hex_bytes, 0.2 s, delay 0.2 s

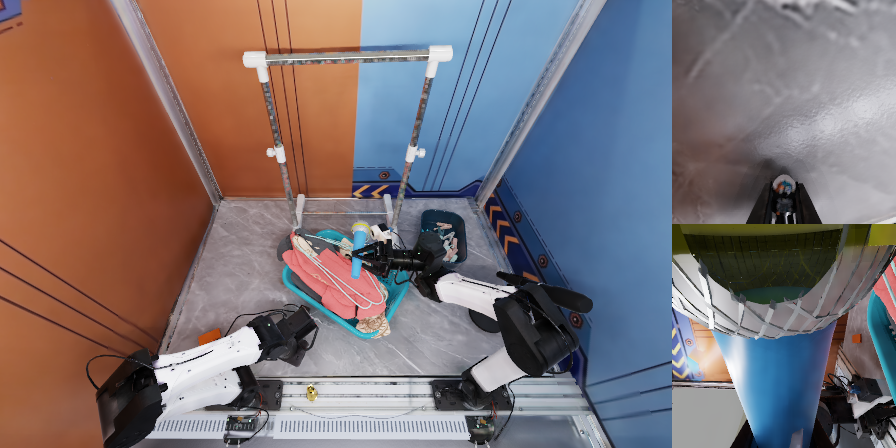R 53 623 408, -100 -2 5, -2 100 1, 28. L -126 855 239, 9 98 19, 91 0 -40, 17. Camera 878, 0 76 64, 100 0 0

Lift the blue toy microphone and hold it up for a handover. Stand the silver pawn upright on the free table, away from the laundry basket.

800800800800800800FFF8C867E8258817FB5A4FFF
